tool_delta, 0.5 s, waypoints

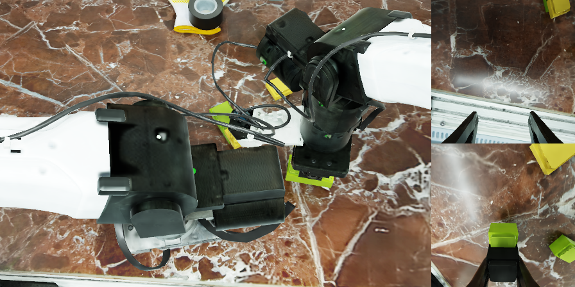R 133 649 314, 2 100 2, 19 -2 98, 31. L -45 588 212, -1 97 26, 99 -3 15, 54. Camera 711, 0 88 47, 100 0 0

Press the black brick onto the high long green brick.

R490550455501503534487 L500500500500500500499
